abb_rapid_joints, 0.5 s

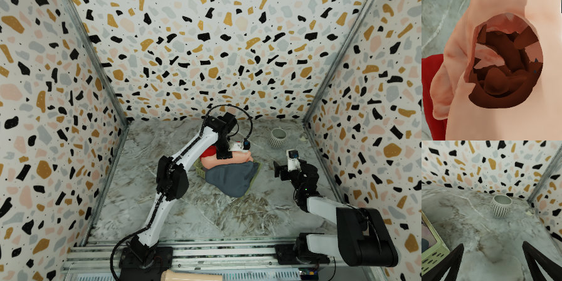R joints -3 75 18 38 -5 -9, 363 -303 120, 94 6 -33, 10 -99 13, 94. L joints -38 136 138 -78 11 52, 382 -31 137, 6 -30 -95, -100 1 -7, 5. Camera -125 62 875, 64 -2 -77, -2 -100 0
T_ROB_R: MoveAbsJ [-2.5,75.2,18.1,37.8,-5.2,-9.4], vmax, fine, tool0;
T_ROB_R: g_MoveTo 94.4;
T_ROB_L: MoveAbsJ [-37.7,135.8,137.9,-78.4,10.9,52.4], vmax, fine, tool0;
T_ROB_L: g_MoveTo 4.7;

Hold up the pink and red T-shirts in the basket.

T_ROB_R: MoveAbsJ [-6.9,72.8,30.4,10.4,-19.2,-21.9], vmax, fine, tool0;
T_ROB_L: MoveAbsJ [-37.2,129.7,145.1,-83.1,12.4,53.1], vmax, fine, tool0;
T_ROB_L: g_MoveTo 0.0;
